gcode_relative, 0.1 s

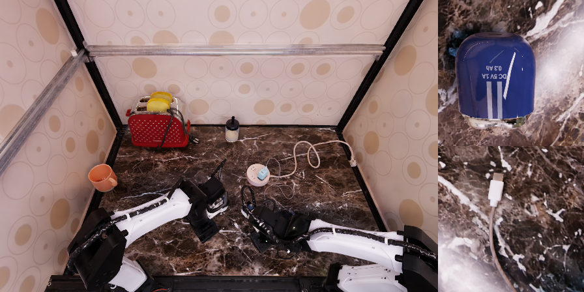R 160 -69 68, 32 29 -90, 63 -78 -3, 23. L 178 117 82, 2 -7 -100, -80 -60 3, 84. Camera -124 62 885, 64 0 -77, 0 -100 1

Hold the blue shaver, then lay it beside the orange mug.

T1 G91 G1 X-2.2 Y2.0 Z-1.3 A-0.3 B-0.3 C0.3 S24.0
T2 G91 G1 X-1.4 Y1.6 Z-0.1 A0.2 B0.2 C0.0 S84.1
